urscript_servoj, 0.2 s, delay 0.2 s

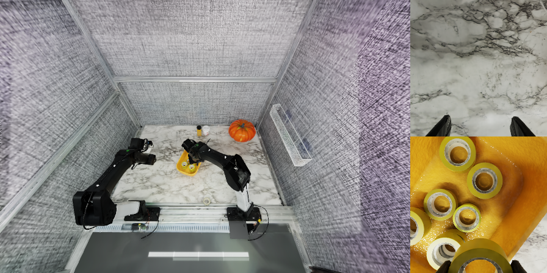R joints 47 112 91 -54 12 30, 318 -12 99, 32 5 -95, 25 -97 4, 48. L joints 0 74 57 -50 4 7, 296 294 138, 40 -6 -91, -14 -99 0, 56. Camera -123 -70 878, 65 0 -76, 0 -100 0
servoj([0.8257, 1.9536, 1.5892, -0.9373, 0.2012, 0.5322]) # right
rq_move(123) # right
servoj([-0.0034, 1.2860, 0.9961, -0.8663, 0.0631, 0.1259]) # left
rq_move(102) # left

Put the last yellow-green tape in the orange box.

servoj([0.7859, 2.1198, 1.6749, -0.8180, 0.1423, 0.4028]) # right
rq_move(163) # right
rq_move(103) # left
